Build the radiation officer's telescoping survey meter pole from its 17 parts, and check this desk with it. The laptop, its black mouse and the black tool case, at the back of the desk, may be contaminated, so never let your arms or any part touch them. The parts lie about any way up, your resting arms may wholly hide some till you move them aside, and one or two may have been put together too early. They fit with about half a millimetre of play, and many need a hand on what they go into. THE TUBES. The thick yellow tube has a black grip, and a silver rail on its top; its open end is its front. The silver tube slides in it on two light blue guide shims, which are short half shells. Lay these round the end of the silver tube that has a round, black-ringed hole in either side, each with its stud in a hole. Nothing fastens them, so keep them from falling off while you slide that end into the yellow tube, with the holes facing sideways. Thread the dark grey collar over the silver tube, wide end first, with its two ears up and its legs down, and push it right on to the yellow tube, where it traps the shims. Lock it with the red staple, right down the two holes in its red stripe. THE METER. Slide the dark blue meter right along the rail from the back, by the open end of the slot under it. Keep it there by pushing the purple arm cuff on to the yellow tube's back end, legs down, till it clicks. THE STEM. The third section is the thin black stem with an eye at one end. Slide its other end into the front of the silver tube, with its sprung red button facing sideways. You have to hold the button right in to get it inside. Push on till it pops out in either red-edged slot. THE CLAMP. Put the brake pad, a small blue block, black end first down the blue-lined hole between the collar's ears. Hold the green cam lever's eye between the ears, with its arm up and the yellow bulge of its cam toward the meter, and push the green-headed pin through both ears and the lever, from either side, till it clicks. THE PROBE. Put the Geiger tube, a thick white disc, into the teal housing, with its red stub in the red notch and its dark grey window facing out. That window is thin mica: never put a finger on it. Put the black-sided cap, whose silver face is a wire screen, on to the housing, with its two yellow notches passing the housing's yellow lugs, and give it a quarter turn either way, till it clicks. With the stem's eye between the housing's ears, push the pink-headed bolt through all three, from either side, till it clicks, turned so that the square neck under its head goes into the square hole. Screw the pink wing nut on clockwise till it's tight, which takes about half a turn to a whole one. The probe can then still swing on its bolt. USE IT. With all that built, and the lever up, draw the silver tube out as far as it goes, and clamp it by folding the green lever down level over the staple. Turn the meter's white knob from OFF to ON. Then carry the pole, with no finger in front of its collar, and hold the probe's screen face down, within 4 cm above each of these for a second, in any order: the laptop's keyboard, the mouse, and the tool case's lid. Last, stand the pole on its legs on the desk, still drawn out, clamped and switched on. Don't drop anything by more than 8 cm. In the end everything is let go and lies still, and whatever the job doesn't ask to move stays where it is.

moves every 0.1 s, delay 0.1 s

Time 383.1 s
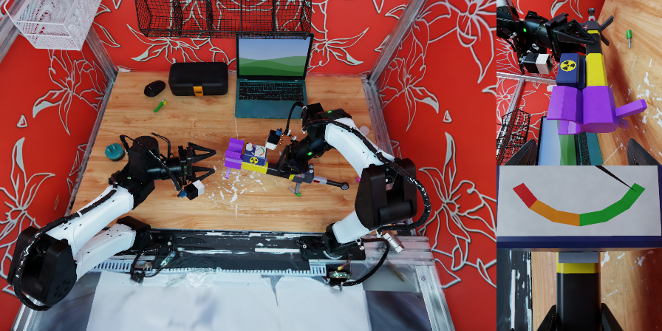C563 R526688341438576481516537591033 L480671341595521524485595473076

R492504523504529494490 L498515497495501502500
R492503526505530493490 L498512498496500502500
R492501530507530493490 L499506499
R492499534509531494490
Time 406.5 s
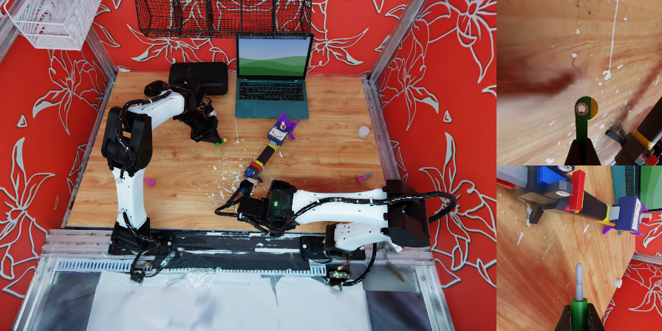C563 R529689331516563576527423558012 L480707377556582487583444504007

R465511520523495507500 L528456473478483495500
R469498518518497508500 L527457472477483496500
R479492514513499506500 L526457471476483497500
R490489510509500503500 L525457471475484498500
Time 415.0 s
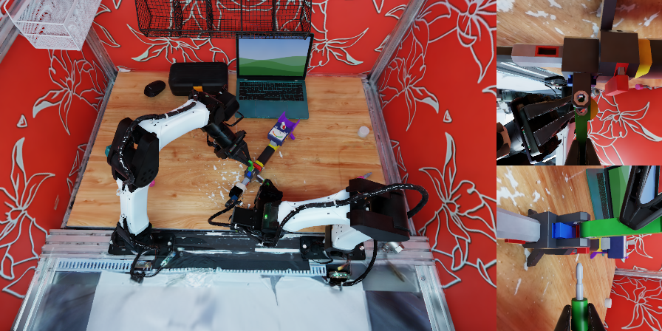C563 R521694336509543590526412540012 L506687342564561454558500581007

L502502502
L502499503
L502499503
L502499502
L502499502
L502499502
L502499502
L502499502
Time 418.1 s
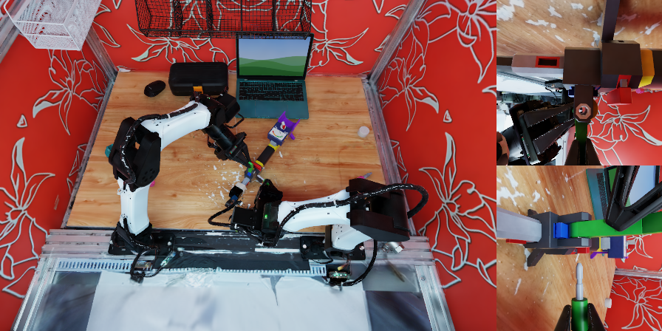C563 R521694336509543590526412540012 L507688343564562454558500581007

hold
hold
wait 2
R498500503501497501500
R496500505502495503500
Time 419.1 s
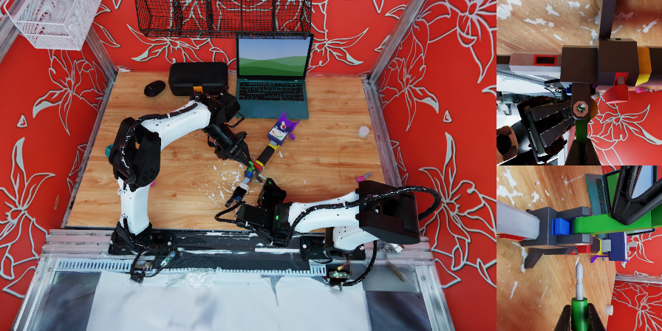C563 R522695338503541591526412539012 L507688343564562454559499581007

R487495502501496503500
R491496501501497502500
R494498500
R496499500
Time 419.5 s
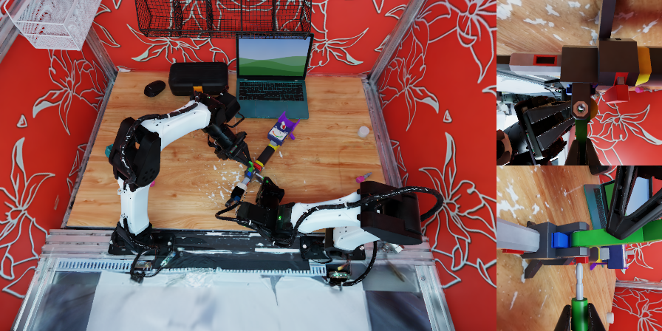C563 R519694338499540592527412539012 L507688343564562454559499581007

R497499500
hold
hold
hold
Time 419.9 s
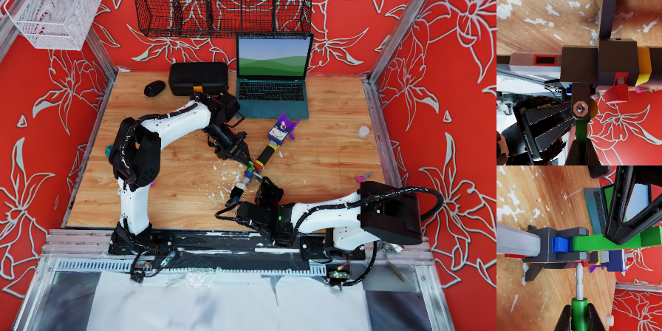C563 R519694338497540592527412539012 L507688343564562454559499581007

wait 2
R503501499
R505501498
R502501499
R498500501
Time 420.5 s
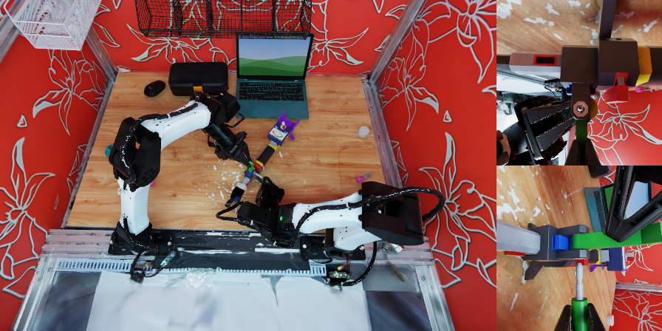C563 R519694338497540592527412539012 L507688343564562454559500581007

R497500501
R497500501
R498501501
R498501501
R498501501
R498501501
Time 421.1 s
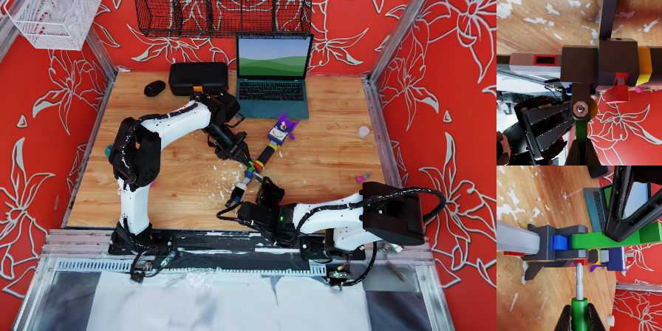C563 R519694338497539592528412539012 L507688343564562454558500581007

hold
hold
R498499501
R498498501
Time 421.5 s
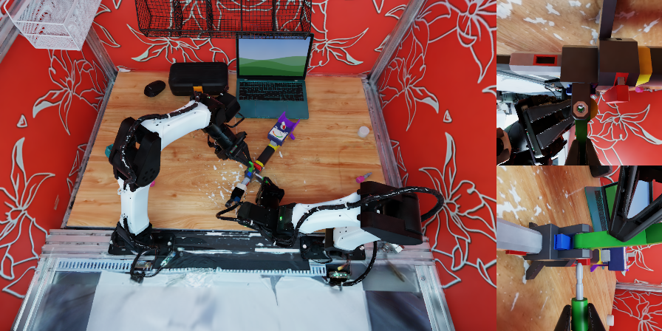C563 R519695338497540592526412539012 L507688343564562454558500581007

R498498500
R498498500
hold
hold
hold
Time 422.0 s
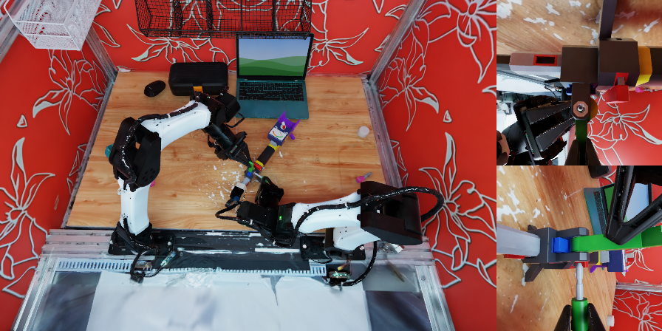C563 R519694339497540592527412539012 L507688343564562454558500581007

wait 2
R499500500
hold
R498500501
hold
R498500501
R498500501
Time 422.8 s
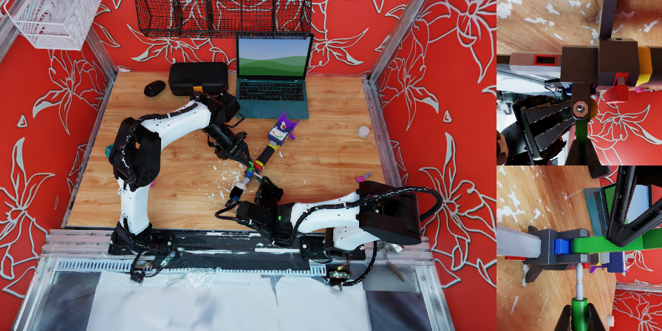C563 R518695339497540592527412539012 L507688343564562454558500581007

R498499502
R497499502
R497499503
R496499503
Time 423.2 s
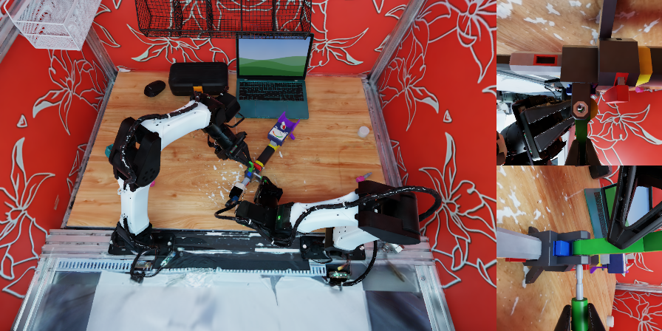C563 R518695339497540592527412539012 L507688343564562454558500581007

R496499503
R496500503
R496500503
R497500502
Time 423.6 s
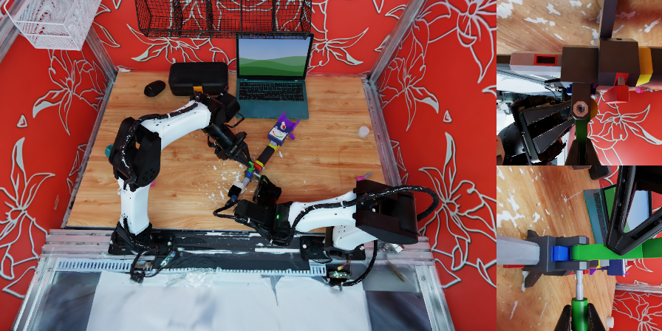C563 R517694340498539592527412539012 L507688343564562454558500581007

R498500501
hold
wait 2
R496500503
R494500504
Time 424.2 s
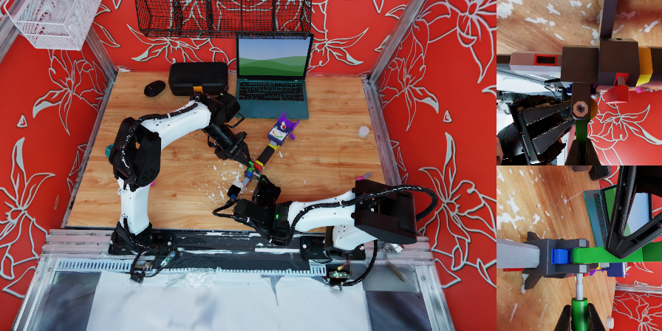C563 R517694340498539592527412539012 L507688343564562454558500581007

R492500505
R492500505
R491500505
R491500504
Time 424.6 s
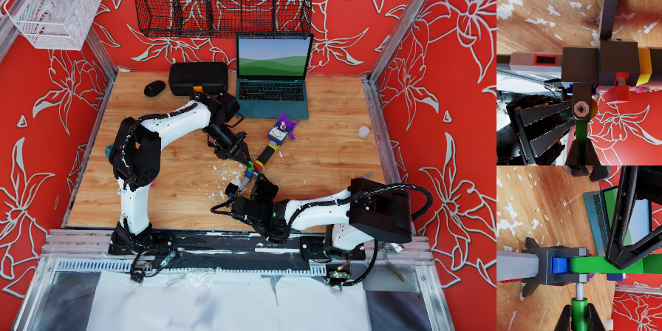C563 R515694341498539592527412538012 L507688343564562454558500581007

R489499504499499503500 L502499498
R488498503499498504500 L504498497499501499500
R488497502499498505500 L505496496499501498500
R487496501499498506500 L506495494499501497500
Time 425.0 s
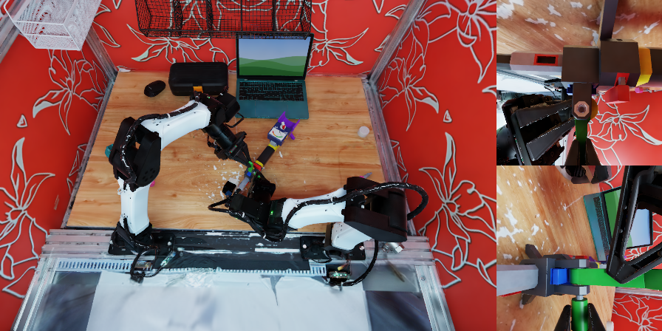C563 R513694343498539592527412539012 L507688343564562454558501581007

R485495501499498507500 L508494493498502496500
R483494501499497509500 L509493492498502495500
R485494500499497508500 L508493492498502495500
R485494500499497508500 L509493492498502495500
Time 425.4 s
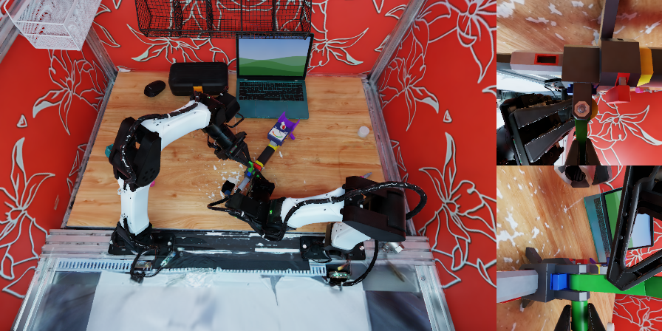C563 R512694343498540592527412539012 L507688343564561454558501582007

R485495500499498508500 L508493493498502495500
R485494500499498508500 L508493493498502495500
R485494500499498509500 L508493493498502495500
R485494500499497509500 L509493492498502495500
R485494500499497509500 L508493493498502495500
R486494500500498508500 L508493493498502495500
R486494500500498508500 L508493493498502495500
R487494500500498508500 L508494493498502495500
R486494500500498508500 L508494493498502495500
R486494500500498508500 L508494493498502495500
R486494500500498508500 L508494493498502495500
R486494500499498508500 L507494493498502495500
R487494500499498508500 L508494493498502495500
R486494500499498508500 L508494493498502495500
R486494500499498508500 L508494493498502495500
R490496500500498506500 L505495495499502497500
R493497500500499505500 L504497497500501497500
R495498499500499503500 L503498498500501498500
R498499499500500502500 L501499500501501499500
R501500499500500500500 L500500501501500500500
R503502499499501499500 L498502503502500501500
R504502499 L498502503
R504502499 L498502503
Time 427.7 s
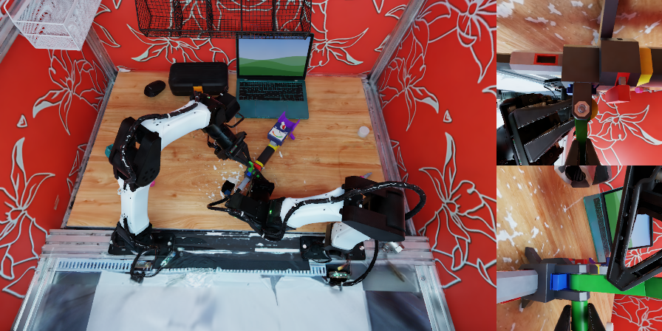C563 R512694343498540592527412539012 L507688343564561454558501582007

R503502499 L498502503
R503502499 L498502503
R503502499 L498502503
R503502499 L498502503
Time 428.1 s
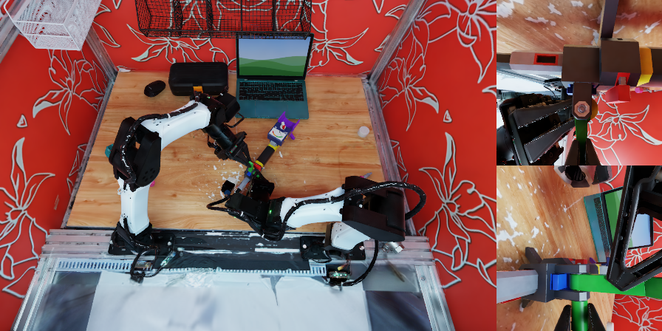C563 R512694343498540592527412539012 L507688343564561454558501582007

R503502499 L498502502
R503502499 L498501503
R503502499 L498502502
R503502499 L498501502
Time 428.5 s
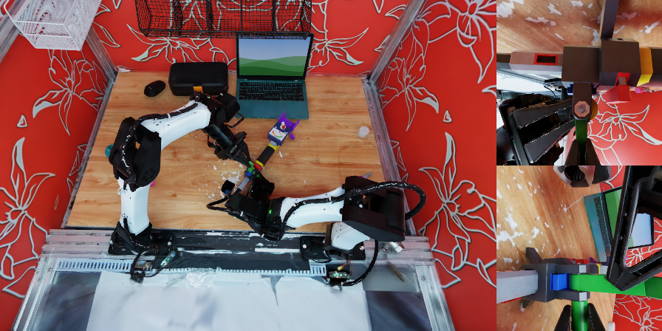C563 R512694343498540592528412539012 L507688343564561454558501581007

R503502499 L498501502
R503502499 L498501502
R503502499 L498501502
R503502499 L498501502
R501501499 L499501501
R499500500500500500500 L501500500500500500500
R499500500500500500515
R499500500500500500515
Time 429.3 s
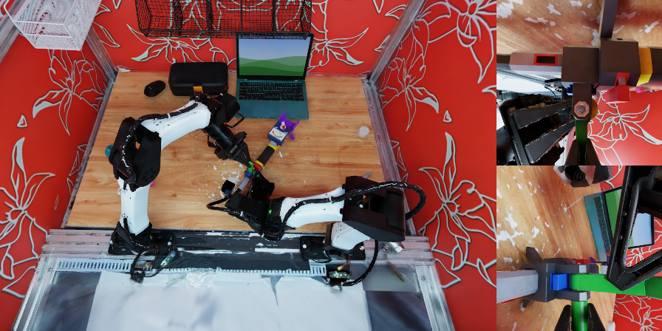C563 R512694343498541591528412539015 L507688343564561454558500581007

R499499500501500500510
R499497501
R500496502
R500496502502502501500
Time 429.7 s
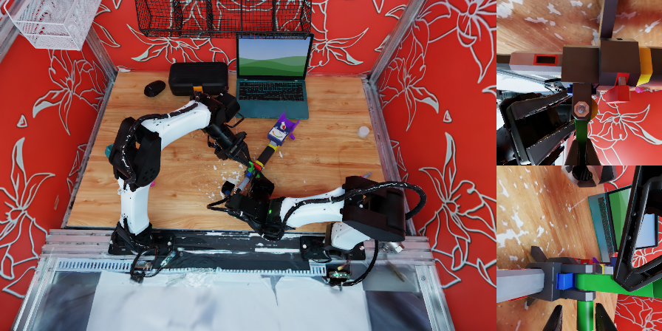C563 R512695343497542591527413541026 L507688343564561454558500581007

R500493494
R501491488
R502489485
R504491489
R507491492503502500500
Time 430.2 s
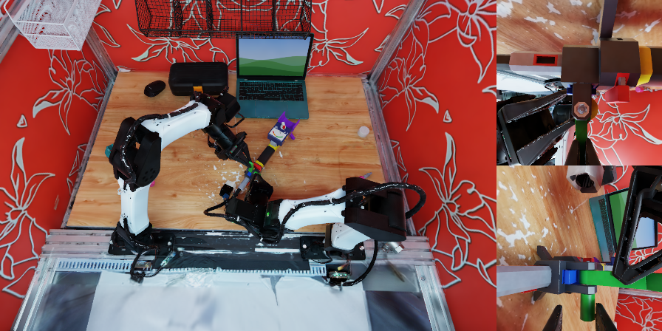C563 R511694339497543590527413542026 L507688343564561454558500581007

R507491493503502501500
R505490492503502501500
R504489492503502501500
R504489492503502501500
